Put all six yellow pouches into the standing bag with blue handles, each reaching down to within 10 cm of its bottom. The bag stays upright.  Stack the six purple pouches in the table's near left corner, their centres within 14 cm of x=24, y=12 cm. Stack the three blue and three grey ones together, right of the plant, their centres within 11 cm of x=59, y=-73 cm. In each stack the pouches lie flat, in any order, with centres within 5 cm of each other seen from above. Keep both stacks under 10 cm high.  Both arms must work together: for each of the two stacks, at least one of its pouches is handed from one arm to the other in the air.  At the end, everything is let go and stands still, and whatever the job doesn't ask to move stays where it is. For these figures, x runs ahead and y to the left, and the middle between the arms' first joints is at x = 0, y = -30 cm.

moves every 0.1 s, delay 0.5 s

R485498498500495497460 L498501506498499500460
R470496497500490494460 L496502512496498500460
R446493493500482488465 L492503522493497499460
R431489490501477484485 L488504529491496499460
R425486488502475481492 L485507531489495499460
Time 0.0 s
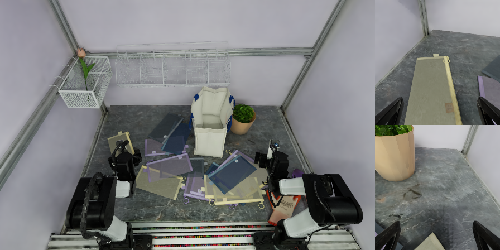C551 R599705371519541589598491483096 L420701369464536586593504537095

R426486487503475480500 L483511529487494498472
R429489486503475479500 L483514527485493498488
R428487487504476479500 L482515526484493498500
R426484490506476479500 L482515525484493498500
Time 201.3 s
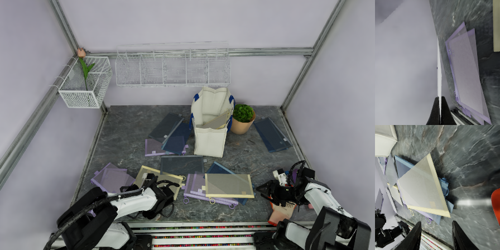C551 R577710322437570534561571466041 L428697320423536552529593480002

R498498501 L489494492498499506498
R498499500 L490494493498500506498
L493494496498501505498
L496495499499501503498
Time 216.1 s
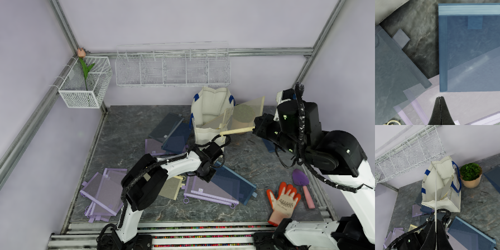C551 R550614348482550585591541496003 L519717344517597517576498435000

R504486509507505498498 L508475506506506492500
R506485504506504500498 L506475505504504493500
R505486503505503500498 L506475505504503493500
R505488502505503500498 L505475504503503493500
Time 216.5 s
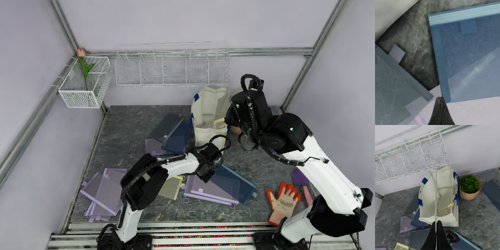C551 R538617361496547588596526491003 L520719347522595521566501425000

R505488502504502500498 L505477504503502494500
R503490502504502500498 L503485502502501496500
R502492501 L502495500
R502496501 L500502499
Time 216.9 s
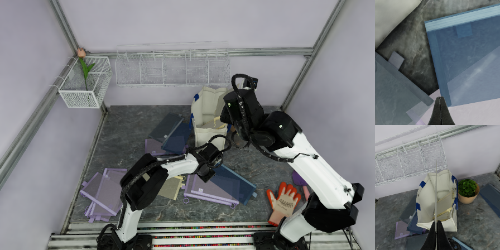C551 R537617363500544590597523488003 L521719347525594522563502422000

L500503499
L499503499
L499503500
L499503500
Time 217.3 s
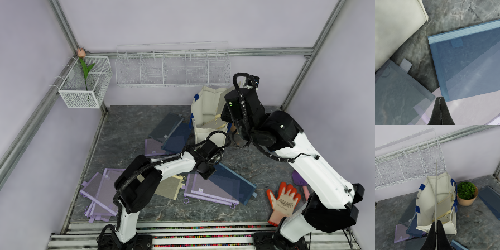C551 R538614364502542591597523487003 L522712349530592525562501421000

L499503500
L499503500
L500502500
L499503499
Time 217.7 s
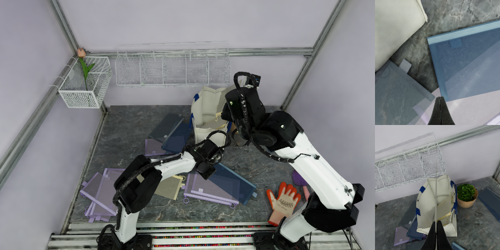C551 R538613364503540592596523487003 L522712349531592525561501421000

L499503500
L499502500
L500502500
L500502499
L499502500
L499502500
L500502500
L499502500
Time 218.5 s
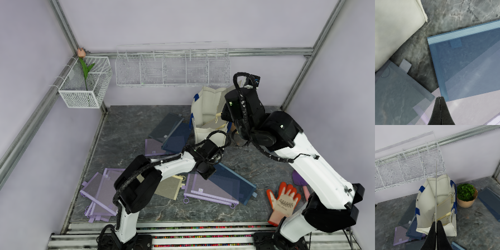C551 R538614364503540591597523487003 L522712349531592525561501421000

R499506510496499500498 L505514502498500502500
R498512519493498501498 L510524505497501503500
R496525533488497501498 L509524505497501503500
R492540543483495500498 L507515503498501502500
R486554544479493500498 L506501502
R482561541478491500498 L507497503
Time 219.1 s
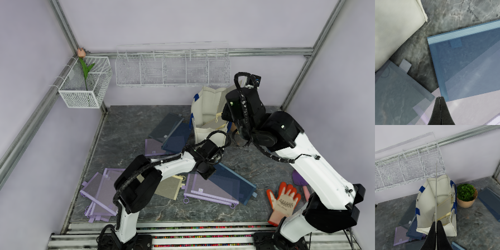C551 R538613364502540591596523487003 L522713349531592525561501421000

R481563533478490501498 L506497502
R481562528479491502498 L505498501
R481563523480491503498 L505497501
R481564520481492503498 L505497501
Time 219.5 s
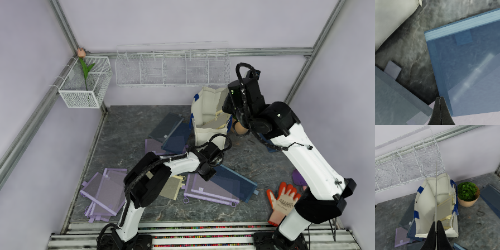C551 R540618374502548588596525485003 L523721349526594520561500421000

R482562516482493503498 L504499501
R482561513483494502498 L503501501
R485553510486495502498 L501506500499500501500
R487544507488496501498 L502508499
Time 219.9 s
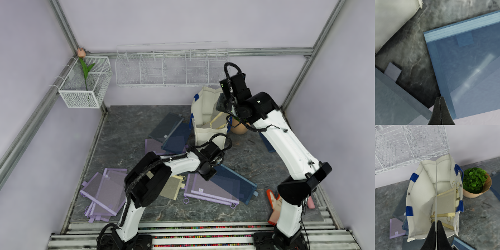C551 R536636385496565576596523485003 L523721349526594521561500421000

R492529506492498501498 L501509499
R494519505495499501498 L501508498
R497513504497499501524 L501507498
R498510504498500500524 L500506497
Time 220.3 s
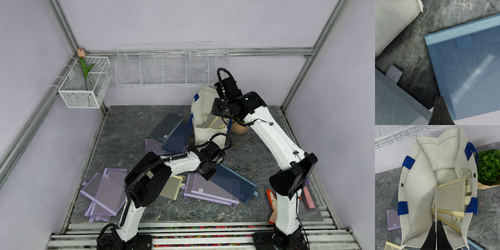C551 R532652390491576565596523487003 L524721350527594521561500421000

R499511504498500500517 L499506496
R499511503 L499506496
R499511503 L498506496
R499510503 L498506496
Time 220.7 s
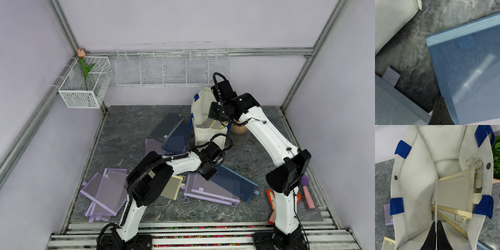C551 R530658391488580559597523488006 L524722350526594521561500421000

R500505498 L498506495
R501496493 L498505495
R504474481 L498504496
R506457470 L498504496
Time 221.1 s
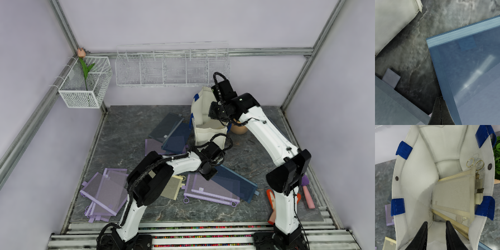C551 R530658391488579560596524488025 L525722351527594521561500421000

R529469466494498506517 L498504496
R549493464487495510517 L498504496
R564520459481493514509 L498504496
R566522462484493518500 L498504496
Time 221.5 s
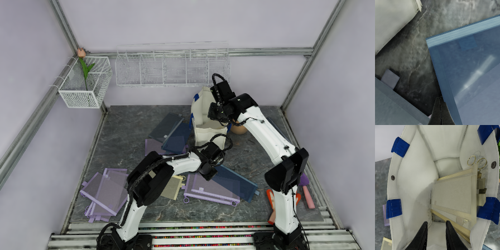C551 R530661391488581558597523487025 L525723351527594521561500421000

R550523459489490521500 L498504496
R536521459493488524500 L498504496
R526523457497487525500 L498504496
R523525457499488526500 L498504496
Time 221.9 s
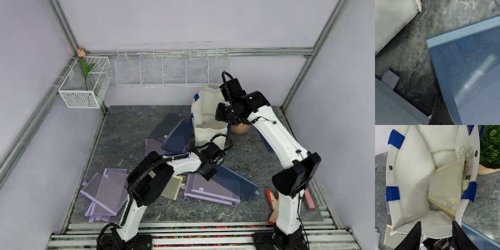C551 R540658383484585549595526486042 L525723351527594522561500421000

R521527454502490525500 L498504496
R517527454504491525500 L498504496
R511528451506493525500 L498504496
R508528450508494525500 L498504496
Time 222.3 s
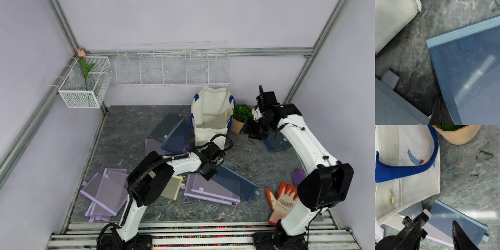C551 R563673371469590531590538478042 L525723351527594522561501421000

R502528448509496524500 L498504496
R498528447510498523500 L498504496
R493523451511499521500 L498504496
R490519456512500519500 L498504496
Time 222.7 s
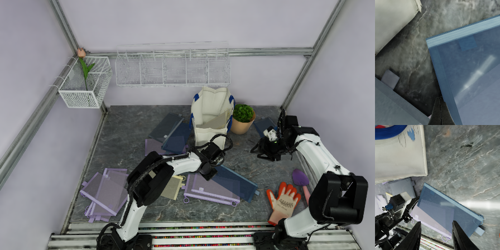C551 R575689354448583523579556474042 L525723351527594522561501421000

R489510468513500515500 L498504496
R489505477512500511500 L498504496
R491497489510499508500 L498504496
R493494496507499506500 L498504496
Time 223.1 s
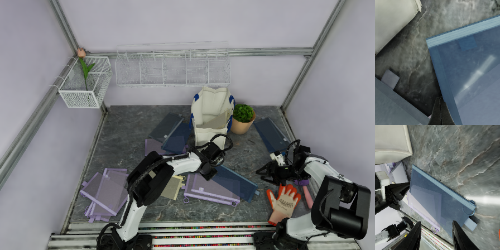C551 R579705335432569524563572470042 L525723351527594522561501421000

R494491500505499504500 L498504496
R494491499503499504500 L498504496
R493492498502500504500 L498504496
R493492497501500505500 L498504496
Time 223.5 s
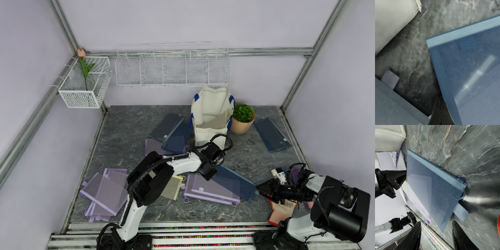C551 R577712324425558530552581473042 L525723351527594522561501421000

R494493497501500504500 L498504496
R496494498 L498504496
R497495498 L498504496
R498497499 L498504496
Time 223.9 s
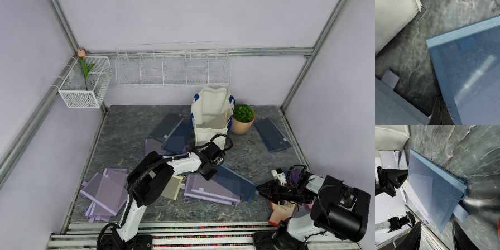C551 R577712324424556532552583477042 L525723351527594522561501421000

L498504496
L498504496
L498504496
L498504496
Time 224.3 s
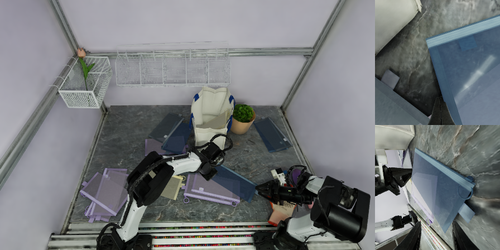C551 R576710324422554533549584479042 L525723351527594522561501421000

L498498497
L498492498
L498479498
L498466498
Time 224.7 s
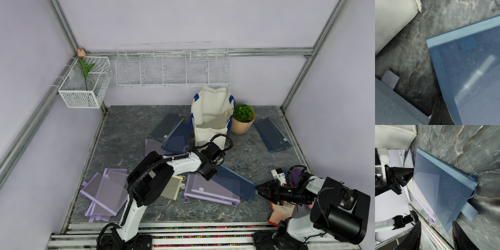C551 R576710323422553533548585479042 L525723351527594522561501421000

L499467499
L502469502
L503472503502500497500
L504472504503500497500
L506472506504500496500
L507471507504500495500
L507474507504500495500
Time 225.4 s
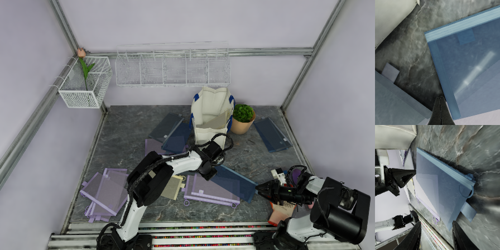C551 R576710323422553533548585479042 L523722349523596518561500421000

L505483506503500496500
L502494503
L499503500
L498505499
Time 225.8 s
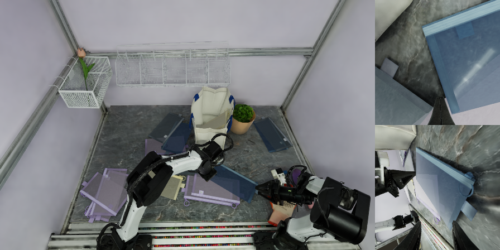C551 R576710323422553533548585478042 L523720348522596517561500421000

L499505500
L499505500
L499504500
L499504499
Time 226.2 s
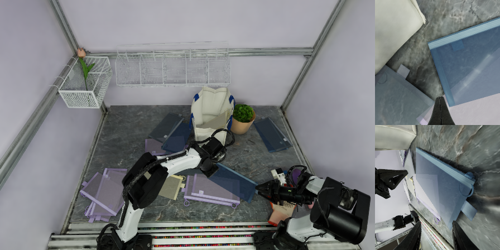C551 R576710323422553533548585478042 L525713350526594521561501421000

L499504499
L499504499
L499504499
L499504499
L499504499
L499504499
L499504499
L499503500
L500503500
L500502500
L500502500
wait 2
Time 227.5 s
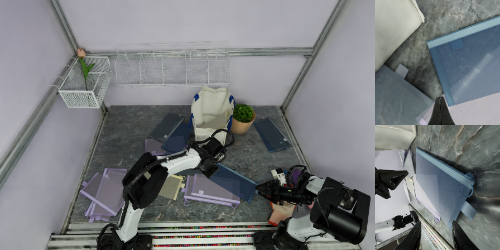C551 R576710323422553534548585478042 L524714350526594520561500421000

hold
hold
hold
L504508496499501502500
